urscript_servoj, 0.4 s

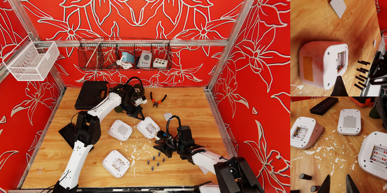R joints 17 77 22 10 -46 -33, 243 -108 84, 28 82 -49, 94 -33 -2, 24. L joints -27 144 132 -69 44 6, 408 -33 91, -21 -67 -71, -52 -54 66, 0. Camera -110 -45 873, 67 0 -75, 0 -100 0
servoj([0.2983, 1.3454, 0.3921, 0.1772, -0.7990, -0.5833]) # right
rq_move(191) # right
servoj([-0.4671, 2.5205, 2.3020, -1.2030, 0.7607, 0.1129]) # left
rq_move(255) # left

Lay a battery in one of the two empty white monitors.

servoj([-0.0781, 1.3056, 0.3687, -0.3020, -1.1941, -1.2047]) # right
rq_move(192) # right
servoj([-0.4626, 2.5011, 2.2634, -1.1533, 0.7727, 0.1023]) # left
